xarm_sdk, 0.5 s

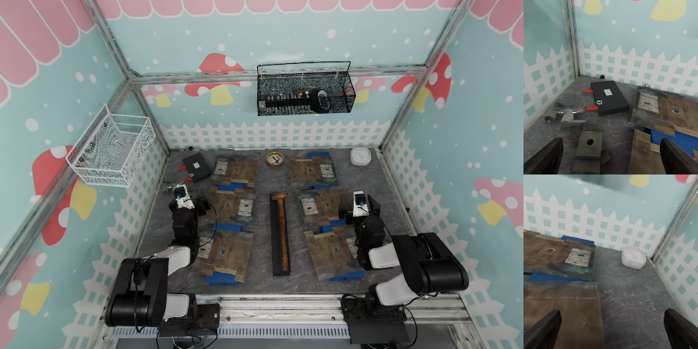R 358 -313 127, 99 -10 -13, -7 -97 25, 93. L 388 322 163, 98 16 -15, 18 -98 8, 89. Camera -94 45 906, 61 0 -80, -3 -100 -2
right.set_servo_cartesian([357.6, -313.1, 127.2, 116.8, -73.6, 58.2])
right.set_gripper_position(845)
left.set_servo_cartesian([387.5, 321.8, 163.0, 151.5, -80.1, 38.3])
left.set_gripper_position(803)

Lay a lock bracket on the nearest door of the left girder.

left.set_servo_cartesian([416.5, 342.0, 116.2, 175.7, -51.6, 14.0])
left.set_gripper_position(713)
